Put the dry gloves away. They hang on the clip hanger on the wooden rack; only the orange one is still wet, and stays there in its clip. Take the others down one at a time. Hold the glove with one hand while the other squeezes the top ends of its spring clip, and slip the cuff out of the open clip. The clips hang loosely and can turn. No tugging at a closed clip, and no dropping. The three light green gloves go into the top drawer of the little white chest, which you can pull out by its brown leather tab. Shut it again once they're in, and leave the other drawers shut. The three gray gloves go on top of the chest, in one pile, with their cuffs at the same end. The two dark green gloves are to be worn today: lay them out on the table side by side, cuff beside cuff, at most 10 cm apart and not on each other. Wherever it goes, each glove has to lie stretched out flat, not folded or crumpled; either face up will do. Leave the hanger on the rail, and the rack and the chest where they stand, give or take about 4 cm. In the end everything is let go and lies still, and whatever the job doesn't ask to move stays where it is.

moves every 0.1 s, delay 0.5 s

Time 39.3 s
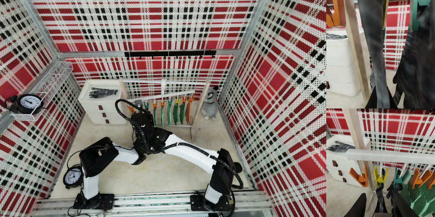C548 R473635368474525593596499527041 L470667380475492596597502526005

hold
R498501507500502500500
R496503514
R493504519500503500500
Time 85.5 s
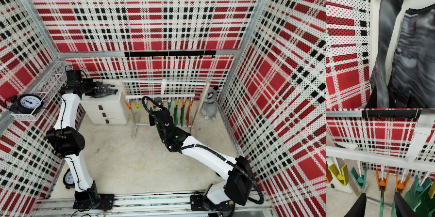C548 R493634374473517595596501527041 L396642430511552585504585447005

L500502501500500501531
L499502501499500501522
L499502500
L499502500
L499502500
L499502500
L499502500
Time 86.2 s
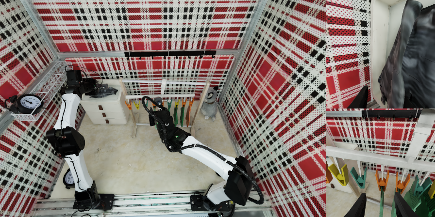C548 R493634374473517595596501527041 L396641430511552585504585448035

L499504501
L499505501
L499505501
L500503501
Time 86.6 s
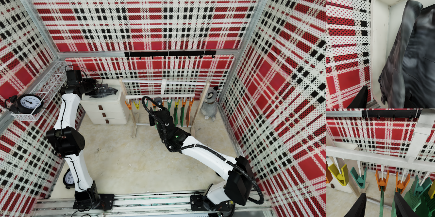C548 R493634374473517595596501527041 L396641430511552585503585448035

hold
hold
hold
hold
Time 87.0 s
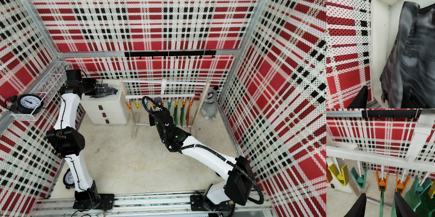C548 R493634374473517595596501527041 L396642430511553584503585447035

hold
L499493489501499499500
L499487479
L499479467502498500500
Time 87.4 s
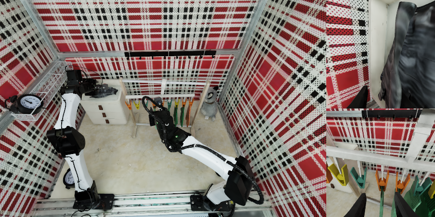C548 R493634374473517595596501527041 L396642430510553584503584446035

L500463459505498500500
L498451453508497501500
L496448451509497501500
L495456452508496500500
L495465454507495498500
L497478467505496497500
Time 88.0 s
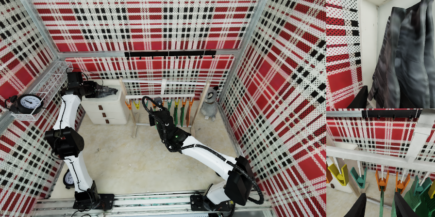C548 R493634374473517595596501527041 L397644424511556582504582443035

L498488474506493491500
L498495479506490485500
L498501478507487480500
L497495479509486478500
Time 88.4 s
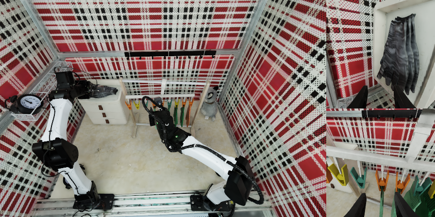C548 R493634374473517595596501527041 L396630410507550586504586449035

L497492479512485476500
L497491480513485476500
L497495481513486475500
L497497482513486475500
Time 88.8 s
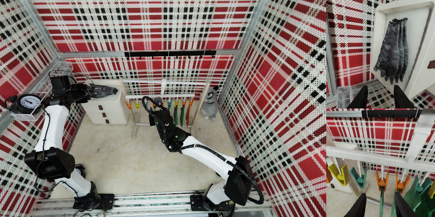C548 R493634374473517595596501527041 L396632403506549587517585450035

L496500483513487475500
L497501484513487474500
L497503486513488474500
L498504487513489474500
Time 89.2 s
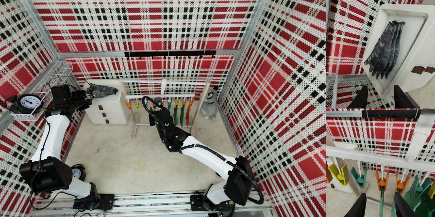C548 R493634374473517595596501527041 L397636396504544590542581459035

L498507488513489474500
L498508489513490474500
L499509491513490474500
L499510493513490474500
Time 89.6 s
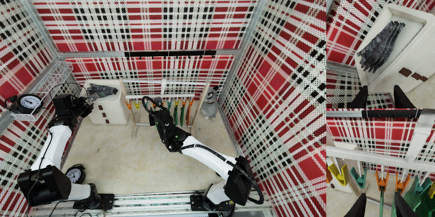C548 R493634374473517595596501527041 L397642391503538592565570469035

L500511495513491473500
L501511497513491473500
L502509499512492475500
L502508501511493477500
